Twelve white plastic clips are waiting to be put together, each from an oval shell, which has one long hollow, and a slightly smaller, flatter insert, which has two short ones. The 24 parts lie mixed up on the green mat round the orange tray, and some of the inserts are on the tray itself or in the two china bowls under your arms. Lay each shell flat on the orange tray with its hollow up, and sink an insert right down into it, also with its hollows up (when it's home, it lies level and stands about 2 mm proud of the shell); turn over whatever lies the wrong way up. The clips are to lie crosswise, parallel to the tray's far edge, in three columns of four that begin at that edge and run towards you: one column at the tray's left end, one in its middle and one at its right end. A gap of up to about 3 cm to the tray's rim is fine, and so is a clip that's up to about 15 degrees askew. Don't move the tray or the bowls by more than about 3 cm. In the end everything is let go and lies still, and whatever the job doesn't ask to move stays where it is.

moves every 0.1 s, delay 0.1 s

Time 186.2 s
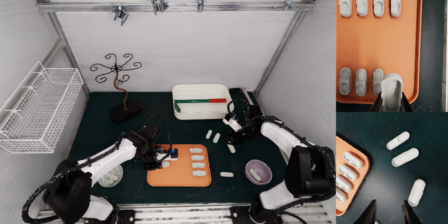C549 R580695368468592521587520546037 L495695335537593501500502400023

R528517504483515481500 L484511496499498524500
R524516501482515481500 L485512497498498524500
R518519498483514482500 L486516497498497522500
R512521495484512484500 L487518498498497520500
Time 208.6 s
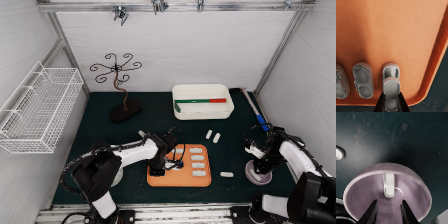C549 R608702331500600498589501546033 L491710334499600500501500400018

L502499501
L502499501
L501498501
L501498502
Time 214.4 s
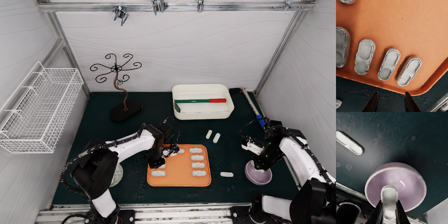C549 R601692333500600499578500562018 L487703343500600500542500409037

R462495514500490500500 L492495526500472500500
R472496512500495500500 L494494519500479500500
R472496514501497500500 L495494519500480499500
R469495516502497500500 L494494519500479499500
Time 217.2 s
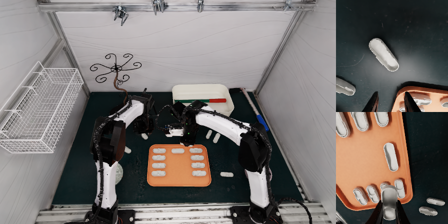C549 R525692361499600500522500597018 L471703382500600501598500520037

R477502508500487498500 L493497519499473499500
R479507506500486498500 L491500518499471500500
R487516502499487497500 L492504514499470500500
R492522501499488497500 L494507510499470500500
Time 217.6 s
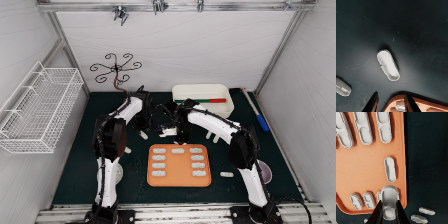C549 R517693364499600500510500599018 L469704388500600501590500544037

R496527500500490498500 L495509507499473500500
R496528501501492499500 L497509507500478500500
R497528501501494499500 L497508508501482499500
R495518503502496500500 L498504508502487499500
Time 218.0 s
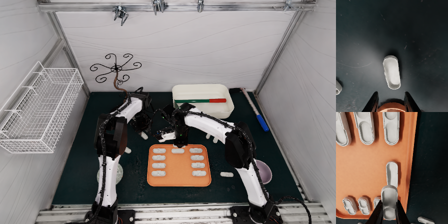C549 R518701363502600498503502600018 L469707389499600498579502561037

R495517503502497500500 L498504506502490499500
R496517502 L498506504501492500500
R497518501 L498507502500493500500
R498517500 L498508501499494500500
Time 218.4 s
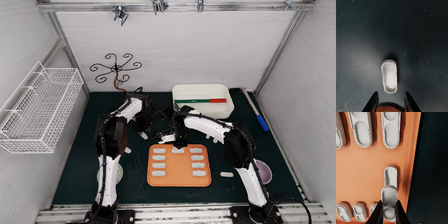C549 R517704364500600499501501600018 L469708390500600501574500567037

R498517500 L498508500499494500500
R498514500 L498508500499495500500
R498513500 L498507500499496500500
R498514500 L498507500499497500500
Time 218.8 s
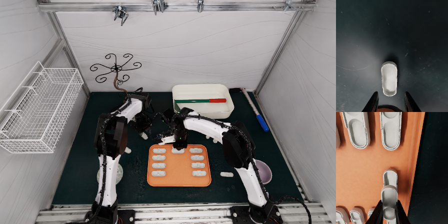C549 R517706364500600500501500600018 L469709390500600501572500569037

R499513499 L498506500
R499511499 L497506499
R499508499 L497505499
R499508499 L497504499
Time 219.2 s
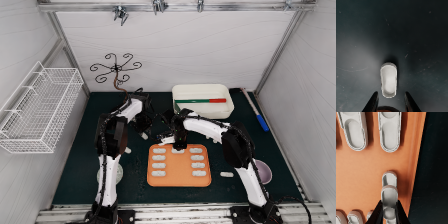C549 R517708364500600500501500600018 L469710390500600501572500569037

R499507499 L498504500
R499507499 L498503500
R500507499 L498503500
R501504500 L498501500
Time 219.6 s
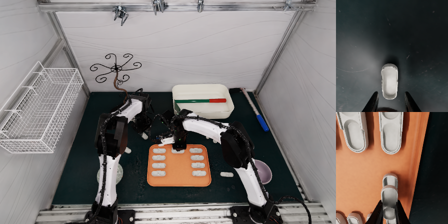C549 R516709364501600499500501600018 L468711390500600500571500570037

hold
hold
hold
hold
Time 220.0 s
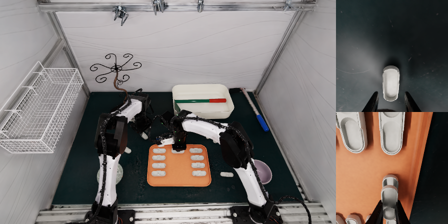C549 R516710364501600500500500600018 L468711390500600500571500571037

hold
R500501500 L500502500
R500502500 L500504500
R500503500 L500507500
R500504500 L500509500
R500504500 L499511499
R499504500 L499512499
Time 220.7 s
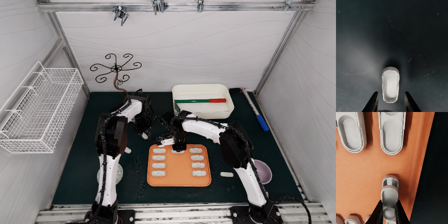C549 R517711364502600500500500600018 L468712390500600500571500571037

R499504500 L499511500
R499505500 L499511501
R500504500 L500508501
R500503500 L500506500
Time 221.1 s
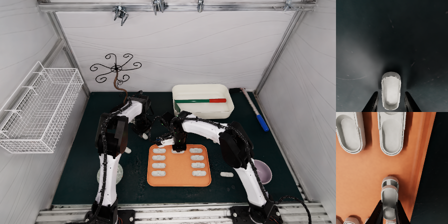C549 R517711364501600500500500600018 L468715390500600500571500571037

R499502500 L500504500
L499503500
L500503499
L500503499
